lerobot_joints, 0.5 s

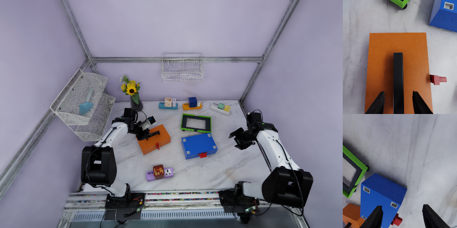R joints -11 75 62 -61 -13 51, 269 -313 142, 29 18 -94, -81 -48 -34, 55. L joints -4 92 67 -45 31 54, 343 191 127, 26 -54 -80, -90 -44 0, 37. Camera -128 63 874, 64 -1 -77, -2 -100 0
{"right_j1.pos": -10.6, "right_j2.pos": 75.1, "right_j3.pos": 61.7, "right_j4.pos": -61.2, "right_j5.pos": -13.1, "right_j6.pos": 50.9, "right_grip.pos": 60, "left_j1.pos": -3.5, "left_j2.pos": 91.9, "left_j3.pos": 66.7, "left_j4.pos": -44.7, "left_j5.pos": 31.1, "left_j6.pos": 53.7, "left_grip.pos": 40}

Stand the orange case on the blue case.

{"right_j1.pos": -10.6, "right_j2.pos": 75.1, "right_j3.pos": 61.7, "right_j4.pos": -61.2, "right_j5.pos": -13.1, "right_j6.pos": 50.9, "right_grip.pos": 61, "left_j1.pos": -5.9, "left_j2.pos": 94.3, "left_j3.pos": 62.8, "left_j4.pos": -36.8, "left_j5.pos": 29.3, "left_j6.pos": 49.9, "left_grip.pos": 37}
